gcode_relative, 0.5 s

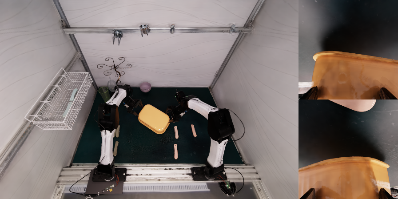R 357 -83 91, -2 56 -82, -95 -28 -16, 76. L 412 137 97, -15 -59 -80, 87 -47 18, 76. Camera -124 68 879, 64 -1 -77, -1 -100 0

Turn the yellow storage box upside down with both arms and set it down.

T1 G91 G1 X-7.3 Y-6.0 Z-45.6 A-3.9 B3.4 C-0.6 S75.6
T2 G91 G1 X-2.8 Y7.2 Z-47.2 A4.8 B1.7 C0.1 S76.0
